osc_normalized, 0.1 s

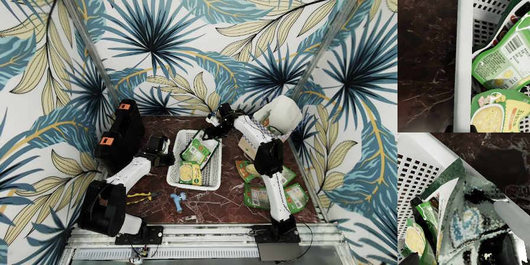R 460 -19 123, 4 58 -82, 47 -73 -49, 84. L 334 182 99, 45 -37 -81, -8 -92 38, 11. Camera -103 64 880, 62 -2 -78, -1 -100 2

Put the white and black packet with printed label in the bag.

[-0.002, 0.000, 0.002, 0.000, -0.004, -0.002, -0.87, 0.000, 0.000, 0.000, 0.000, 0.000, 0.000, 1.00]
